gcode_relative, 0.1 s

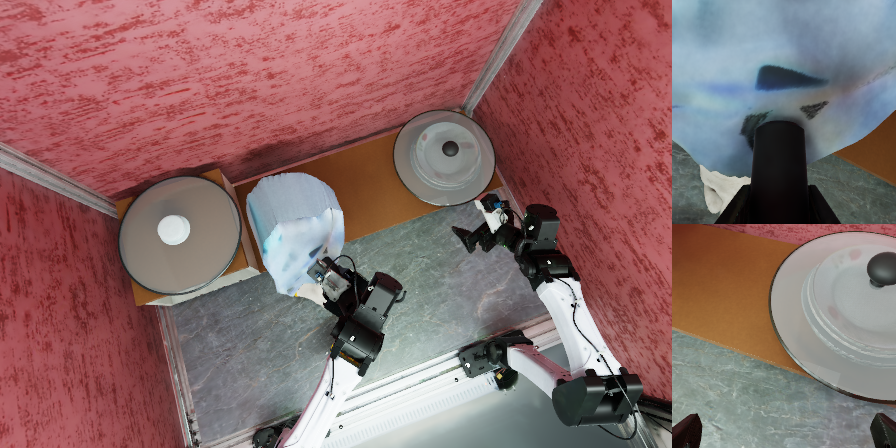R 364 -333 196, 74 27 -62, 34 -94 -1, 97. L 339 52 257, 70 10 -71, 39 -88 26, 33. Camera 250 77 1064, 25 -8 -97, -34 -94 -1

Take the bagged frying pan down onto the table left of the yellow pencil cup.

T1 G91 G1 X0.0 Y0.0 Z0.0 A0.0 B0.0 C0.0 S96.9
T2 G91 G1 X-9.1 Y10.5 Z2.8 A0.0 B0.0 C0.5 S0.0
